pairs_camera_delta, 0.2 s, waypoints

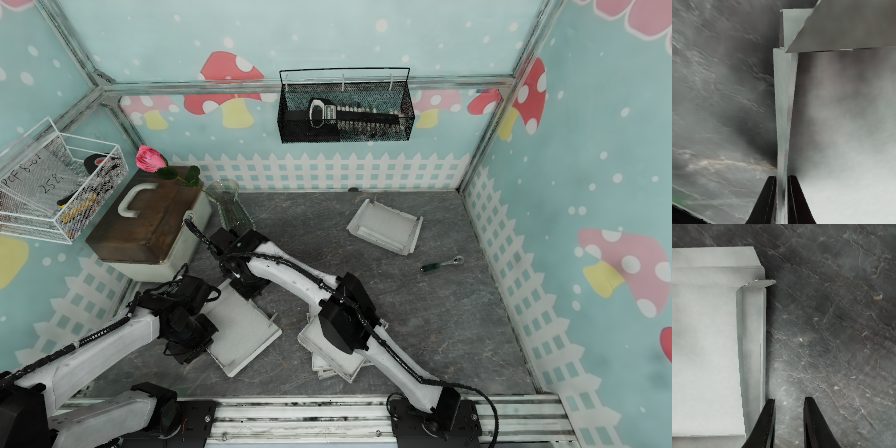R -221 178 777, -15 52 84, 61 -62 49, 19. L -340 322 730, 0 64 77, 64 -59 49, 6. Camera 796, 0 -62 -78

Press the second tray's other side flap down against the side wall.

R: position x=+0 y=+0 z=+0 rotation rx=-0.1 ry=+0.0 rz=+0.1 grip=-1 | L: position x=+8 y=-3 z=+1 rotation rx=+0.4 ry=-1.5 rz=-1.9 grip=-5
